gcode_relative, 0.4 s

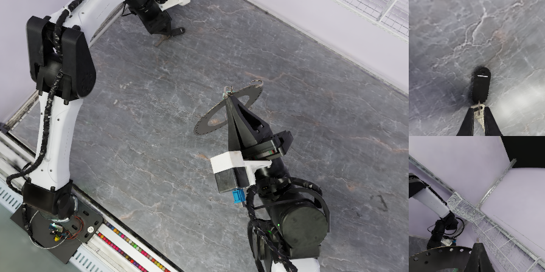R 328 70 350, 37 85 37, 59 -53 62, 2. L 528 400 28, 24 -23 -94, -42 -90 12, 11. Camera 169 7 769, 22 16 -96, 58 -81 0

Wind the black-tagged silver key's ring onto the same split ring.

T1 G91 G1 X0.2 Y0.0 Z0.3 A0.0 B0.0 C0.0 S0.0
T2 G91 G1 X0.0 Y0.9 Z1.8 A-1.4 B-2.7 C0.5 S5.5
